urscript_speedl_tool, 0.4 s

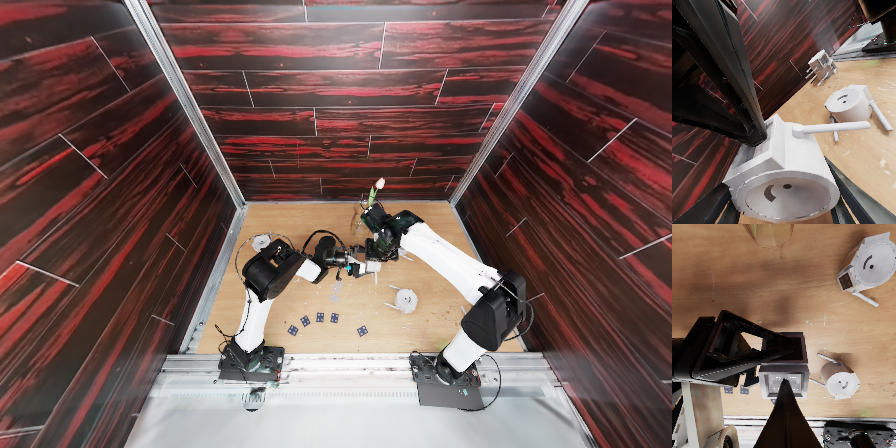R 136 625 352, -6 98 20, 99 7 -8, 0. L 129 675 364, 100 5 -5, -7 68 -73, 72. Camera 795, 0 78 63, 100 1 0

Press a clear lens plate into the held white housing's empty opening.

speedl(in_tool([0.003, 0.007, 0.033, 0.05, 0.01, 0.01]), a=5) # right
rq_move(255) # right
speedl(in_tool([0.000, -0.002, 0.000, 0.00, -0.01, -0.01]), a=5) # left
rq_move(171) # left
